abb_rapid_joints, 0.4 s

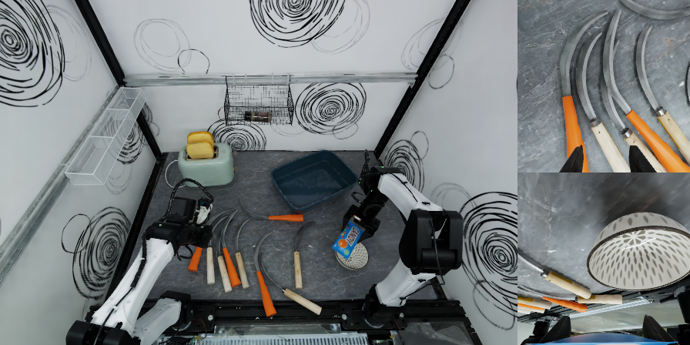R joints -4 99 75 -88 -18 33, 226 -265 130, -33 31 -89, -65 -76 -3, 57. L joints -10 58 44 -49 8 6, 232 242 133, 42 -22 -88, -32 -94 8, 35. Camera -125 61 883, 65 -1 -76, -1 -100 0
T_ROB_R: MoveAbsJ [-3.6,98.7,75.0,-87.5,-17.6,33.3], vmax, fine, tool0;
T_ROB_R: g_MoveTo 56.8;
T_ROB_L: MoveAbsJ [-9.6,57.8,43.5,-48.9,7.8,6.0], vmax, fine, tool0;
T_ROB_L: g_MoveTo 34.8;

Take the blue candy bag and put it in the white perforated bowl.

T_ROB_R: MoveAbsJ [-8.1,99.6,70.9,-87.1,-12.7,23.7], vmax, fine, tool0;
T_ROB_R: g_MoveTo 16.7;
T_ROB_L: MoveAbsJ [-0.7,61.6,39.8,-48.9,6.1,8.3], vmax, fine, tool0;
T_ROB_L: g_MoveTo 34.2;
